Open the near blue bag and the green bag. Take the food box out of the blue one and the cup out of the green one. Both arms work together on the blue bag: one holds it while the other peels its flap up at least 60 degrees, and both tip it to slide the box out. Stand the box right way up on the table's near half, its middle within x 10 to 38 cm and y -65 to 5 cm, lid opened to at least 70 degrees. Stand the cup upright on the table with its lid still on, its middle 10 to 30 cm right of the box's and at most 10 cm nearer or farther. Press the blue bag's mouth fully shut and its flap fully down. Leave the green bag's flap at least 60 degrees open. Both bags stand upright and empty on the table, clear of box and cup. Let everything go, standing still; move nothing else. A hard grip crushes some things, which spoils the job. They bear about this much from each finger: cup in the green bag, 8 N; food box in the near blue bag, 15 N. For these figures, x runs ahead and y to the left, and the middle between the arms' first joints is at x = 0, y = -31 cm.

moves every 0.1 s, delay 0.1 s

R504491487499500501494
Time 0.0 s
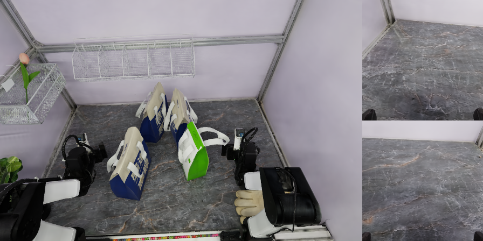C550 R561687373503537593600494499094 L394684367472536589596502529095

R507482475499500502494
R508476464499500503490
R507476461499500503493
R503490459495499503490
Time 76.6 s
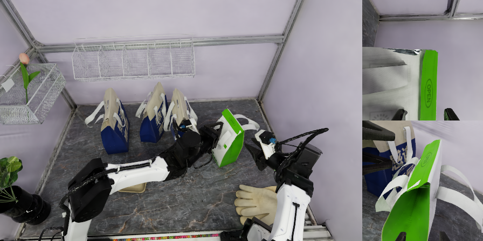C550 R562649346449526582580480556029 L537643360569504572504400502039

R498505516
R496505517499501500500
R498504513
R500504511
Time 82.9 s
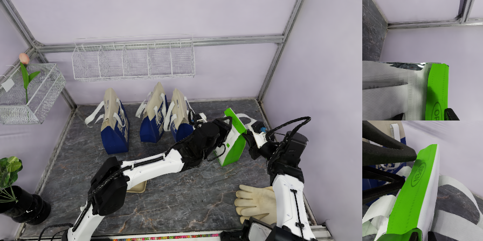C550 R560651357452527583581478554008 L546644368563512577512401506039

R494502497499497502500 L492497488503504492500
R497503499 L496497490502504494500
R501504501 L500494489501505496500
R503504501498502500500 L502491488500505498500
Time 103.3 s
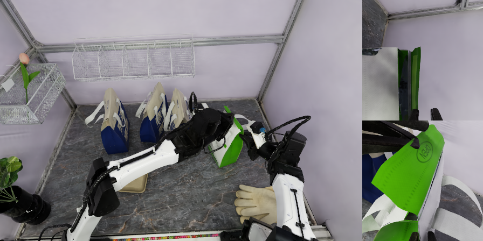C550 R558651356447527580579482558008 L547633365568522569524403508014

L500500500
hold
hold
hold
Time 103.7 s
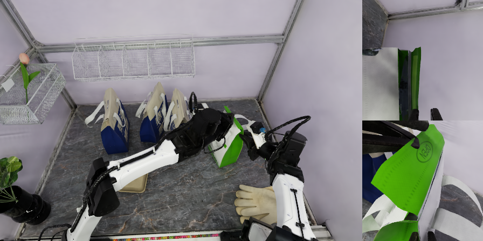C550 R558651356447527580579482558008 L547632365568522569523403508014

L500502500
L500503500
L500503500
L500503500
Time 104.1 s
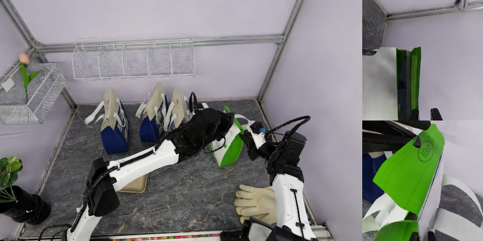C550 R557651356447527580579481558008 L547632365569522570523403507014

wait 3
L502504501498500502500
L503506501497501502500
L504507501497501502500
L506509502497501503500
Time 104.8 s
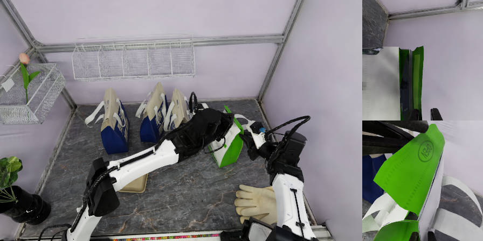C550 R558651356447527580579481558008 L547633365568523569524403508014

L507513503497500505500
L508516503497500505500
L510524504496500507500
L511532503495501508500
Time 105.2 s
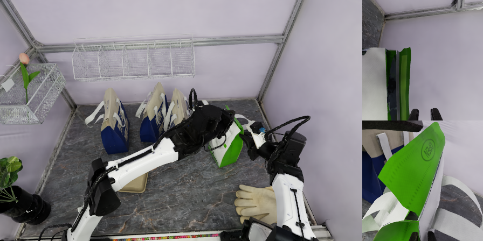C550 R558651357447527581579481558008 L547629365568522570523403508014

L510531503496501508500
L508529501496501507500
L507524501497501505500
L507520501498501504500
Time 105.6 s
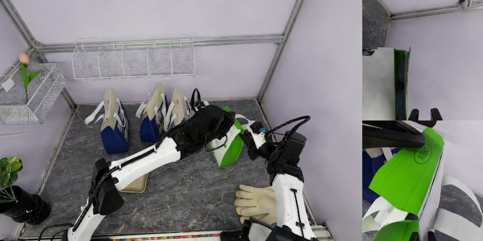C550 R558651357447527581579481558008 L548632365568526569526404510014

L507520501498501504500
L507520501498501504500
L506518501498501504500
L504514500498501503500
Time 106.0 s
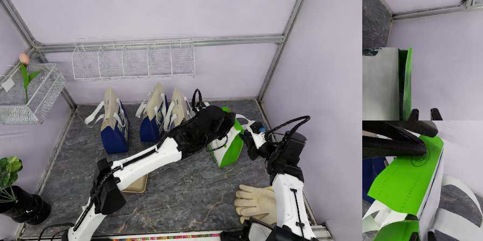C550 R558651357447527581579481558008 L548634366567527569528405510014

L502506499
L501505499
L501505499
L501505499
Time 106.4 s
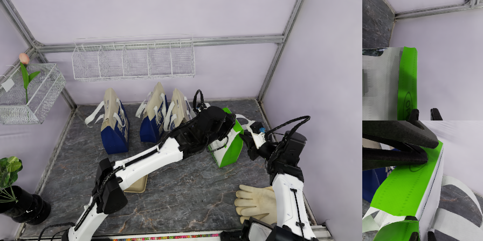C550 R558651357447527581579481558008 L549635366567528569529405511014

L501505499
L501505499
L501504499
L501504499
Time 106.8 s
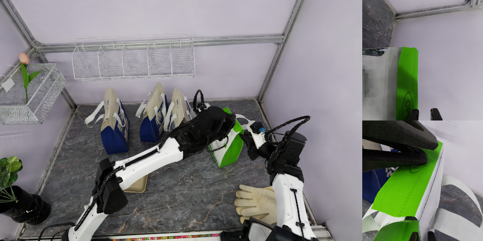C550 R558651357448527581579481558008 L549636366567529569529405511014

L501503499
L501502499
L500498500
L499495501
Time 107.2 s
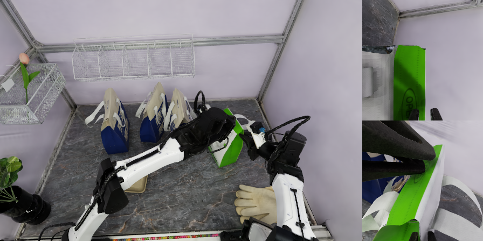C550 R558651357448527581579481558008 L549638366567531568531406512014

L499496501
L496496499501499497500
L494495498502499496500
L490495497502499495500
L487495495501500496500
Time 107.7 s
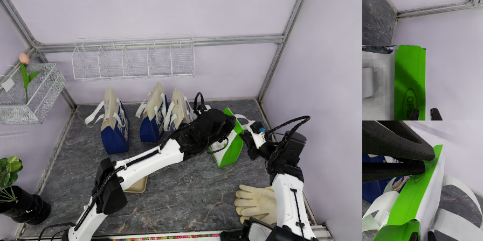C550 R558651357448527581579481558008 L549638366567528568529405511014

L486493495501500495500
L486490495502500494500
L488488497502499492509
L489486498503499491509
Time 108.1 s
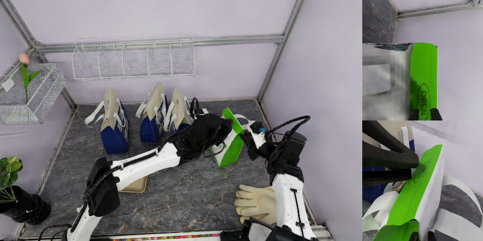C550 R558651357448527581579481558008 L547641364568526568527404510015

L489486499503499490511
L489481499504499488507
L488477500504499487510
L489481501504499487506
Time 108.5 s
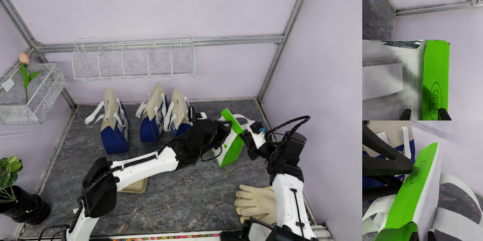C550 R558651357448528581579481558008 L546643362570522568522403508029

L490486503503498488508
L492491503503498489506
L495492504502498492500
L497493505501498495500
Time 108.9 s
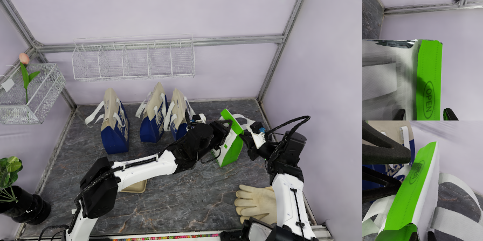C550 R558651357448528581579481558008 L546642362572512569512401504038

L499494506500498497500
L502494507500498497500
L504494508500498497500
L505495508500498497500
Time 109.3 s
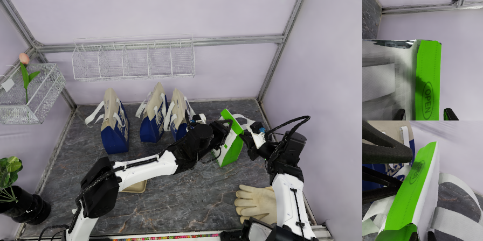C550 R558651357448528581579481558008 L546642362572511569511401504038

L503495507
L501496505
L500497504
L499497504
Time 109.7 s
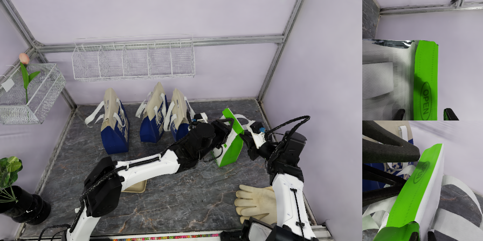C550 R558651357448528581580481557008 L547642364572510569511401504038

L499497504
L499497504
L499497504
L499497504
L499497503
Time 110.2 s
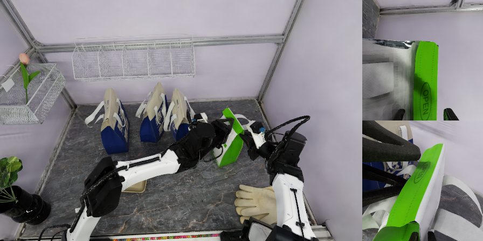C550 R558651357448528581580481557008 L547641364571510569510401504038

L499497502
L499498501
L500498501
L500498500
L500498500
L500498500
L500498500
L500498500
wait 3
